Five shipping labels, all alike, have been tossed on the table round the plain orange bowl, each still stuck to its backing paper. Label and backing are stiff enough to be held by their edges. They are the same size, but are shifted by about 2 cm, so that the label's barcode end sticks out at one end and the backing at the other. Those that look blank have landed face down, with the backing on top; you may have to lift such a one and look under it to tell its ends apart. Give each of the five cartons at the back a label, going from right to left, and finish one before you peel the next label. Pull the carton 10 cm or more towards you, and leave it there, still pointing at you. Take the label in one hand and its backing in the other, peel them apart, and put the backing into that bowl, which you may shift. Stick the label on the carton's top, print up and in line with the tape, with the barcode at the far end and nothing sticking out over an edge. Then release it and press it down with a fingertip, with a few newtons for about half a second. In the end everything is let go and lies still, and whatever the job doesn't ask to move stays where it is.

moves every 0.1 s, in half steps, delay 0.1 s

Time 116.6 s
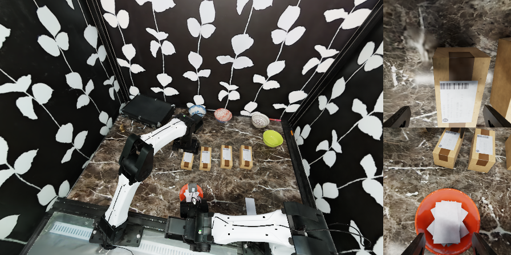C550 R511680303492567574599499511051 L503689362502600503598499481076

L498502500498500500464
L500502500498500500484
L502500500498500500492
hold
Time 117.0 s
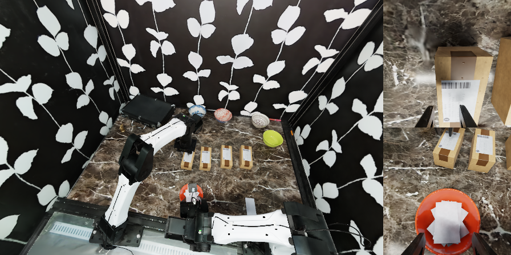C550 R511680303492567574599499511051 L502689362501600502598499481031

L502504502
L500508500
R518506499492502499519 L500526498
R536508499486504500519 L500544498
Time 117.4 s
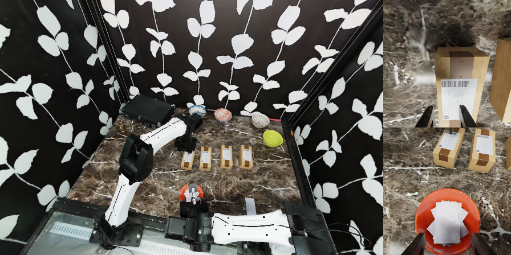C550 R511680303492567574599499511060 L503688362502600503598499481031

R564514494476506500510 L500552498
R588516491471506498500 L498556498
R601522487467504497500 L500550502
R577524484473502496500 L503542504
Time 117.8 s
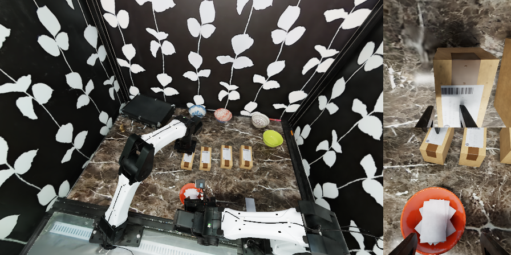C550 R521680304494574567600503506070 L502691362501600502598499481031

R576528480471500494500 L500542500
R580530480469500493500 L500542500
R598532481465500493500 L500542500
R576524482471498494500 L502542500
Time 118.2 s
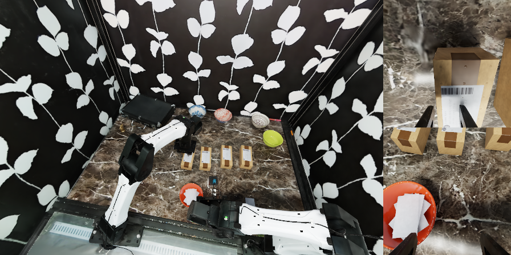C550 R533682304496582557600504501070 L502691362502600502598499481031

R571526477471496494500 L500542500
R575530474467496493500 L500542500
R593536474462498492500 L500544500
R575528476471496492500 L500542500
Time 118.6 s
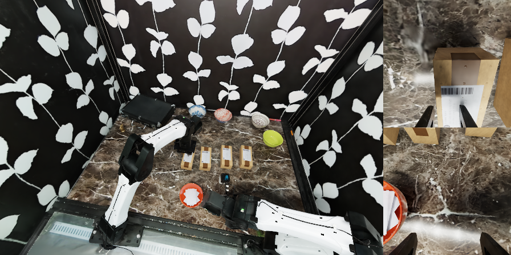C550 R542683304497588547600504498070 L502691362502600502598499481031

R570530471469494495500 L500542500
R574534471465492495500 L500542500
R591536472461496496500 L500542500
R567530472469492497500 L500542500
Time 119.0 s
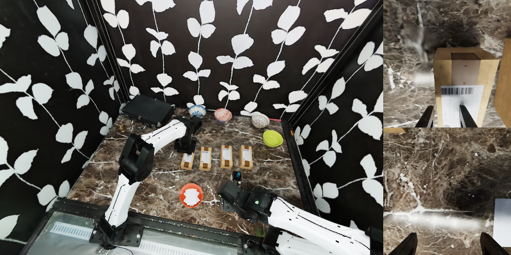C550 R555685303499593536600504492070 L502691362502600502598499481031

R560532467467488497500 L502516500502500500500
R563536464465486499500 L502488502504500499500
R582538469462492500500 L505462503508500497500
R558530469470490501500 L505460505508500497500
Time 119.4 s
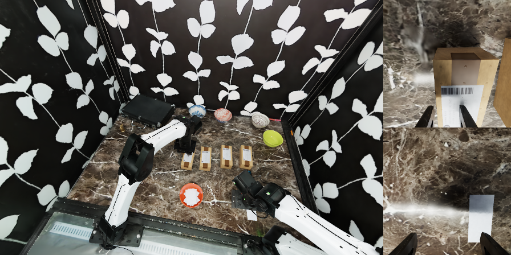C550 R567688303501597523599502487070 L502691362502600502598499481031

R546538467464486503500 L507432507515500492500
R546550467456486505500 L505410507520500487500
R542548469460490504500 L503414506518500487500
R518548471475488506500 L488420528519500491540
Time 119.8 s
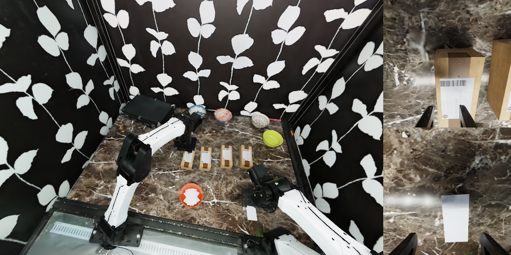C550 R580694301503600503598497482070 L503683363506599508598495481031

R493544479489484508500 L475440548517502495540
R487536484495488507500 L473462549512502498524
R490528489497492507500 L462480558512502502500
R491522491497494507500 L459498563511504504500
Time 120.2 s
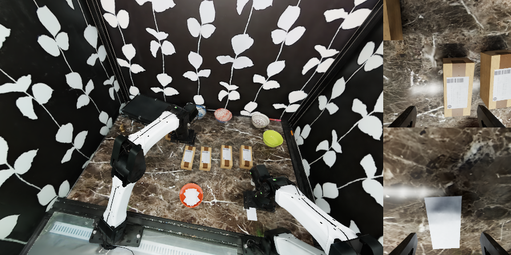C550 R580698300502600500599498488070 L500674370510598515598493481074

R490522489497496505500 L457508573513504504500
R492520485495496505500 L465516562509504505500
R491518483495496505500 L463520564511504506500
R493514483495496505500 L469520574513506504500
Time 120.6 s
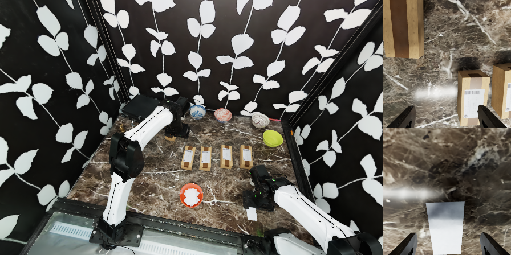C550 R580699300502600501599499488070 L492674379509598518598494481074

R493514483493496505500 L462520585517506504500
R493512483492496503500 L473520573514506502500
R491512483492496503500 L468524570514504502500
R494510485494498503500 L476524566514506502500
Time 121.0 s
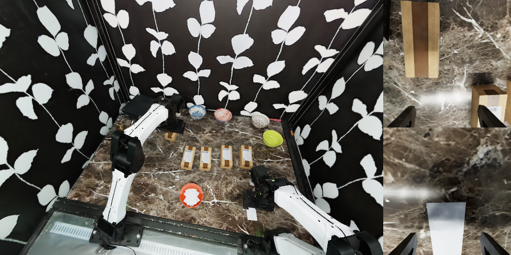C550 R580700300501600500599499489070 L486676389509597522598496480074

R496508488 L480524568514504502500
R497504494 L483524563514504502500
L484522555512504502500
L488518544512502502500
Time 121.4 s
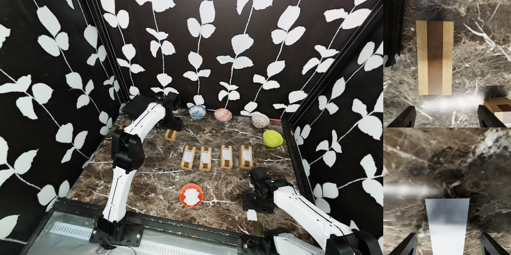C550 R579701298500600498599500489070 L483679396509596526597497478074

L492516540512502502500
L495518535514502502500
L497524531514502502500
L494528527512502502500
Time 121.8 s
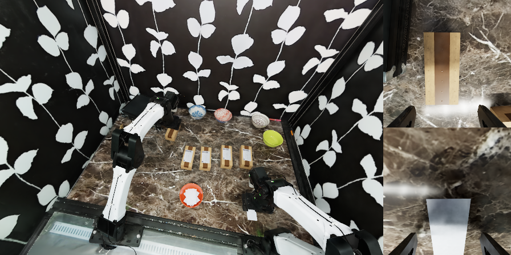C550 R579701298500600498599500489070 L481681399509595529597498476074

L494522527512502502500
L495508531516500500500
L496502527514500500500
L497500519510500500500
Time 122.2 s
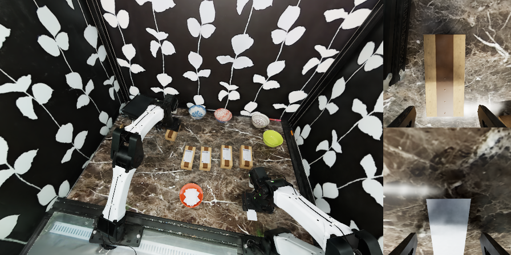C550 R579701298500600498599500489070 L481685401509595531597498475074

L498492516510500500500
L500492514510500500500
L500492514510498500500
L498492512508498501500
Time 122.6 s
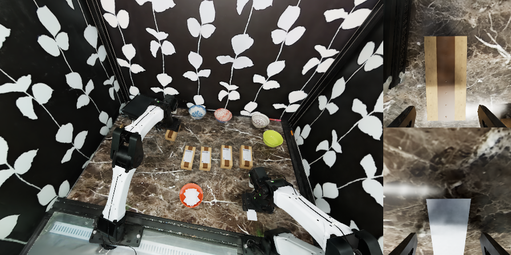C550 R579701298500600498599500489070 L481685402509594532597499475074

L500490510508498501500
L499488508506500499500
L501488504
L500488502
